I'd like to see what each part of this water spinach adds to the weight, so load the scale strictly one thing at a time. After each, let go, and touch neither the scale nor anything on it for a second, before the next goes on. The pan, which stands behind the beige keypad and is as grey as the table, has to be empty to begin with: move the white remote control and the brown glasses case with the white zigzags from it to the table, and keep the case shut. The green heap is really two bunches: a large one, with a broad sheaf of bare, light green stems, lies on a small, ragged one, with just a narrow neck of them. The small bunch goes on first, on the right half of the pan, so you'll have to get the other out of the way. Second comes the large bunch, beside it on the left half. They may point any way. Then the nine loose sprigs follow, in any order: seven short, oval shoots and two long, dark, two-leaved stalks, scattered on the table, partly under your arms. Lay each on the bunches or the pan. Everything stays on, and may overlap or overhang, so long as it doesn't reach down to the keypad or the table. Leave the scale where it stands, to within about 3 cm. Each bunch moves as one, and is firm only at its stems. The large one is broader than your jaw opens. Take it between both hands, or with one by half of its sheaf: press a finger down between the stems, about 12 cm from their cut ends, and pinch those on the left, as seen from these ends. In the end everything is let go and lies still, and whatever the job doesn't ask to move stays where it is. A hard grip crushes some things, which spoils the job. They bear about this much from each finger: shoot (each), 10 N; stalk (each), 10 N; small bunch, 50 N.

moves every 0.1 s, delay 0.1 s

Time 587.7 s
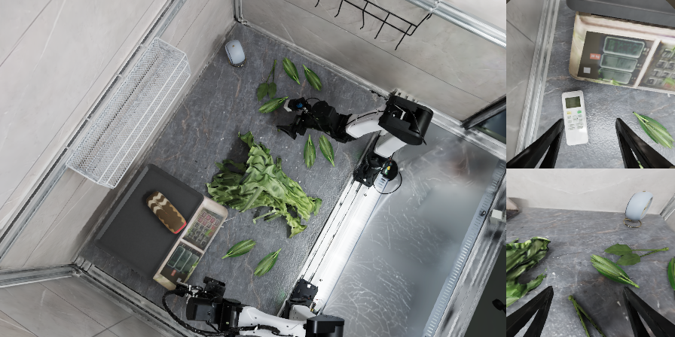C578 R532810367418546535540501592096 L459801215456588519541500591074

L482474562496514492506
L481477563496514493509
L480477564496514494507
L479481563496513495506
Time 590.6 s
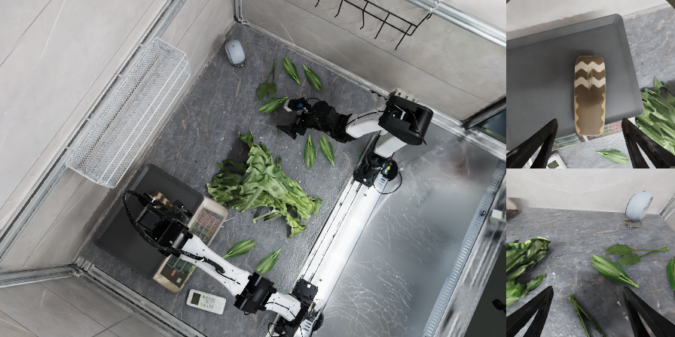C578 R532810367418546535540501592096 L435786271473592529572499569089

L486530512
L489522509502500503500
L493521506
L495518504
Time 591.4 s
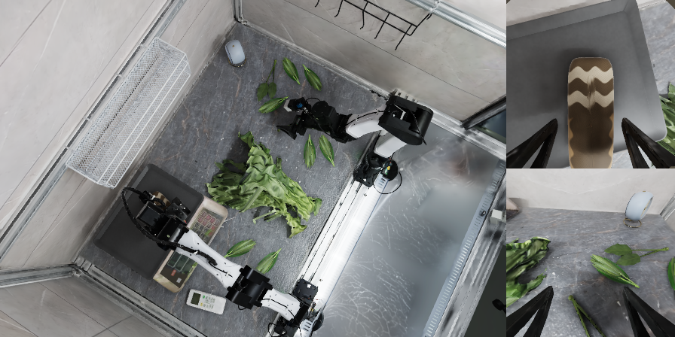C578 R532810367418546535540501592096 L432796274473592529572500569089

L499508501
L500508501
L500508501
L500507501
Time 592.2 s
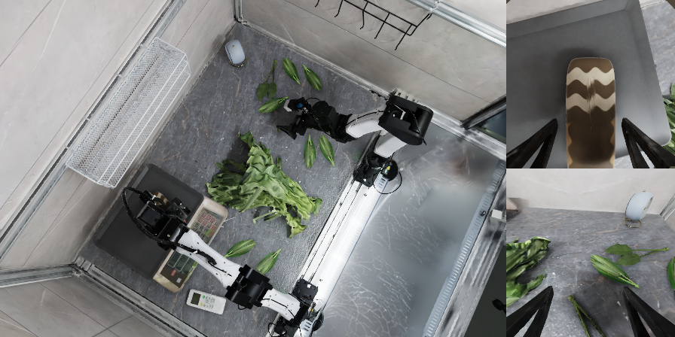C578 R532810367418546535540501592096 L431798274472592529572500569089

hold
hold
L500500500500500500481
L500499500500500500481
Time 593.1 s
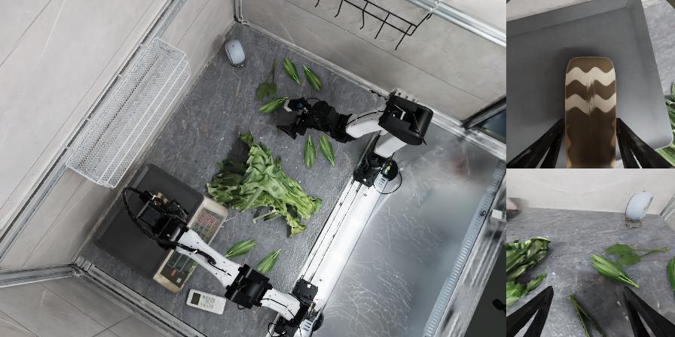C578 R532810367418546535540501592096 L431798275473592529572500569071

L500499500500500500485
L500499500500500500492
L500499499500500500494
L500499499500500500494
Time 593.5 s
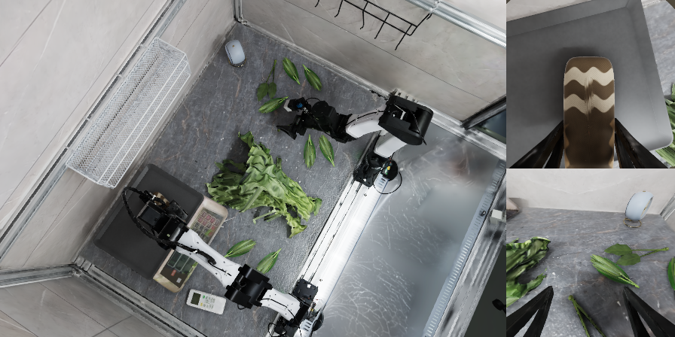C578 R532810367418546535540501592096 L431799275473592529572500569062

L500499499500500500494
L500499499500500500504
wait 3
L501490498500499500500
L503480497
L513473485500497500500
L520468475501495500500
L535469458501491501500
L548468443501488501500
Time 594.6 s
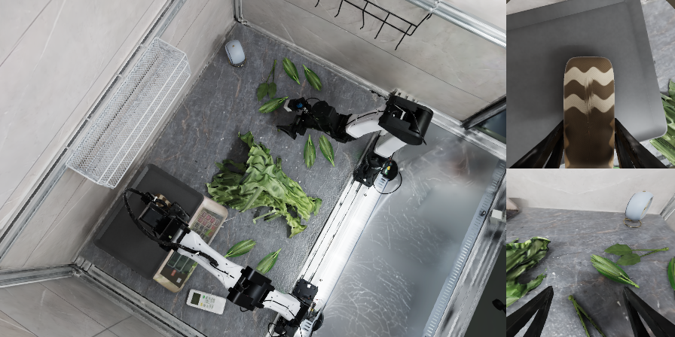C578 R532810367418546535540501592096 L433797273474592528572500569062

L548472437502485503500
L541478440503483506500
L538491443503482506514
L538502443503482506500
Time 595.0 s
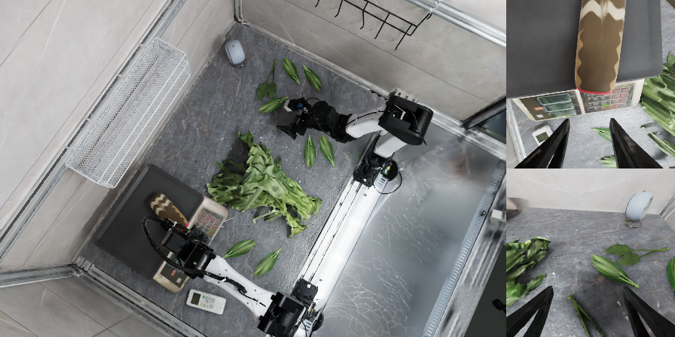C578 R532810367418546535540501592096 L455792251474594522562498578059

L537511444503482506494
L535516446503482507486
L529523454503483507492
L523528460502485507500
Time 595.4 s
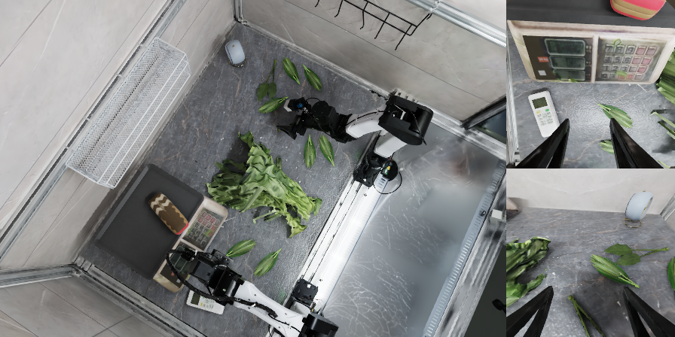C578 R532810367418546535540501592096 L471799232471594517548499588056

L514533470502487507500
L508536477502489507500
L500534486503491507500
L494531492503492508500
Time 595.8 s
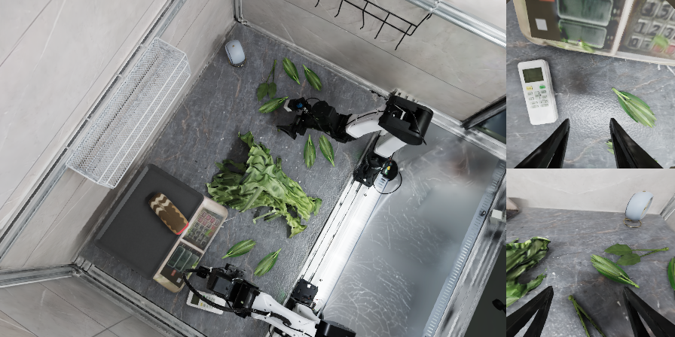C578 R532810367418546535540501592096 L479811222469594513539500592056

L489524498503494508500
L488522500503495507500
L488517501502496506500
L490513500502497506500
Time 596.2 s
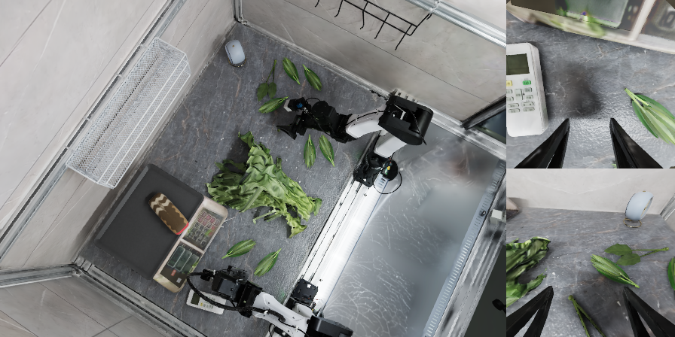C578 R532810367418546535540501592096 L481822220467593513534499594056

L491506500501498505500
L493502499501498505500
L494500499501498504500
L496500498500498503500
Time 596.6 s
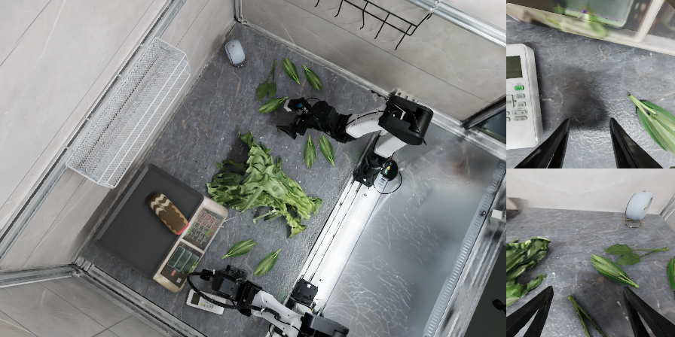C578 R532810367418546535540501592096 L479825221464592514534499594056

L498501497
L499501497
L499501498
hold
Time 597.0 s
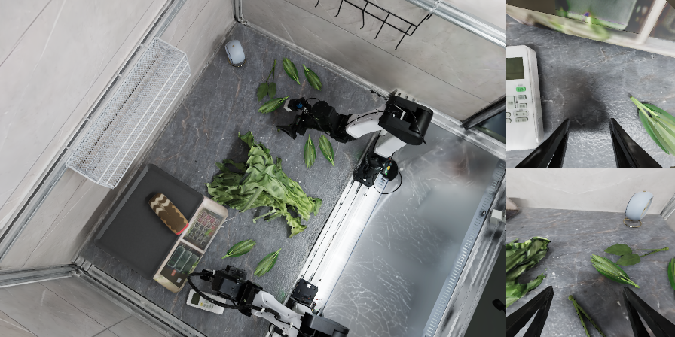C578 R532810367418546535540501592096 L479825220463592513533500594056

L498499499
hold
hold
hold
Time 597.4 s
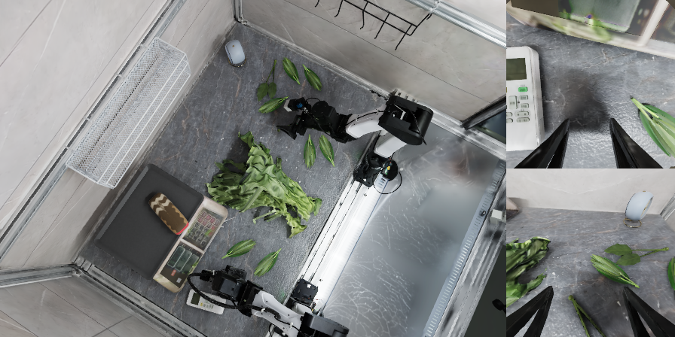C578 R532810367418546535540501592096 L478825220462591513532500595056

L496487505500502499500
L492474511500503499500
L481458525500507499500
L472447536500511499500
L468444547499516497511
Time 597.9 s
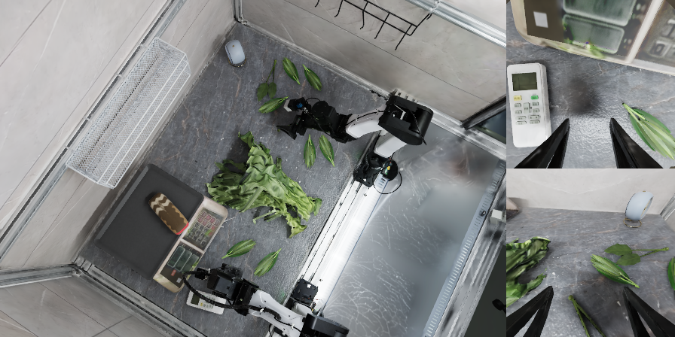C578 R532810367418546535540501592096 L473817224460591514534500594056

L469449550497519494511
L471453553496522492518
L472455555496524492513
L474458555496524492518
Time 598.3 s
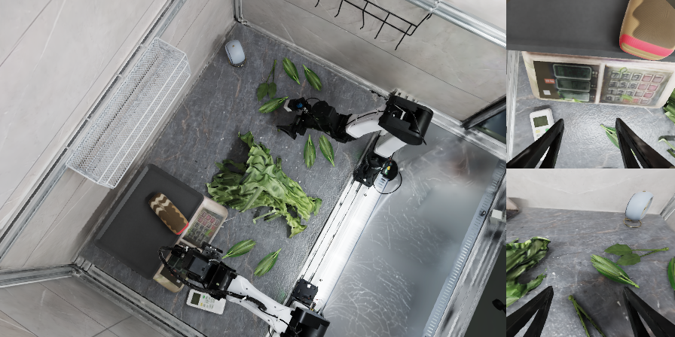C578 R532810367418546535540501592096 L457798240461590520548501588075

L476461554497523492512
L481469549497520492506
L485476544497518492500
L493489536497514492500
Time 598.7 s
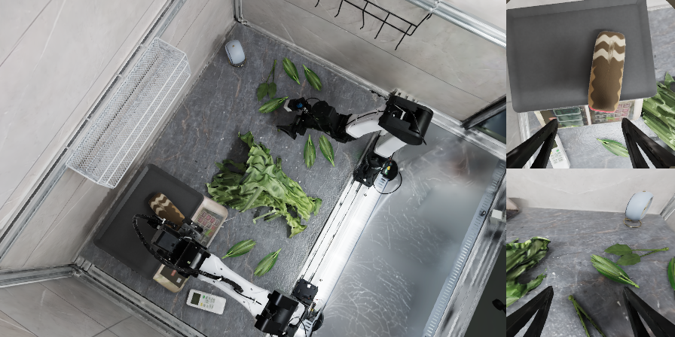C578 R532810367418546535540501592096 L442783258466590525563502578089

L497499530497512492500
L507505518497509493500
L511505511498507494500
L513502506499505495500
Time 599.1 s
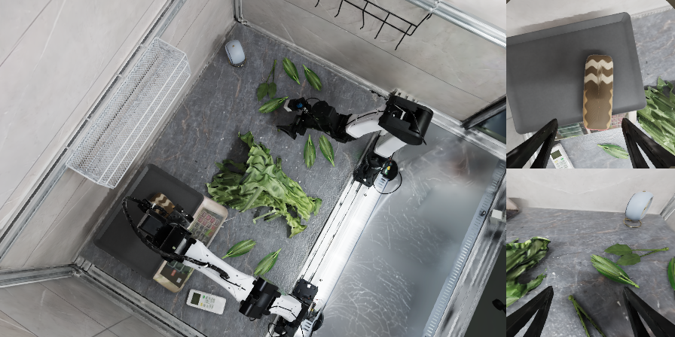C578 R532810367418546535540501592096 L437782266470592526569502573089

L510499506500504496500
L508499508501504497500
L507499508501504498500
L506500507501504498500
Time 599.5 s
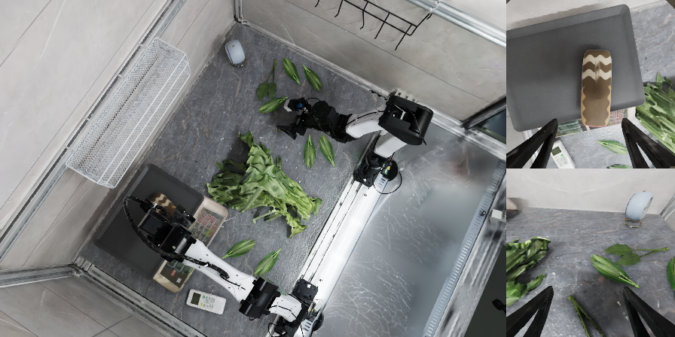C578 R532810367418546535540501592096 L438782266473593525570501572089

L505501505500503498500
L502501503
hold
hold
